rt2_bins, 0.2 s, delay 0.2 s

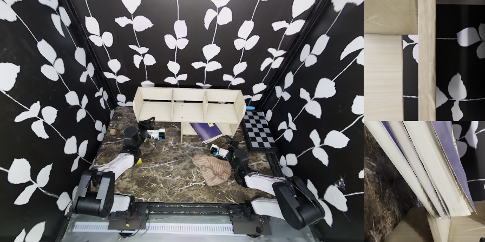R 343 -206 128, 95 19 -27, 31 -27 91, 92. L 413 208 244, 92 -40 -4, -4 1 -100, 12. Camera -113 52 893, 63 -1 -78, 1 -100 2

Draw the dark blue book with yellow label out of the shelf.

0 132 129 122 127 129 127 0 128 128 127 128 128 128 255
